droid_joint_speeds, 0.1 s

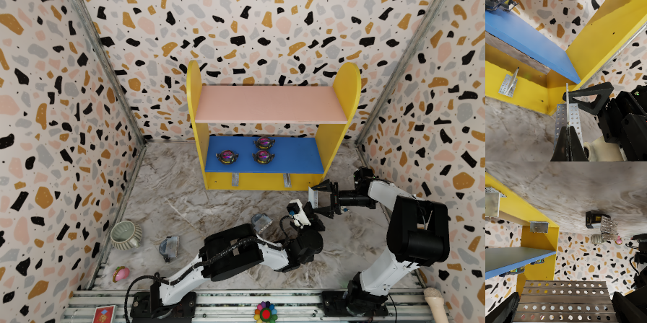R joints -12 100 59 -46 -65 87, 321 -216 133, 21 88 -42, -98 18 -10, 88. L joints -74 134 78 55 -59 -41, 288 -186 148, 96 -27 -1, -20 -74 64, 2. Camera -116 65 880, 64 -1 -77, -1 -100 1

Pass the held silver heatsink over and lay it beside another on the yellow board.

[-0.16, 0.06, 0.16, -0.52, 0.00, -0.43, 0.07, 0.00, 0.02, 0.01, -0.03, 0.11, 0.00, 1.00]
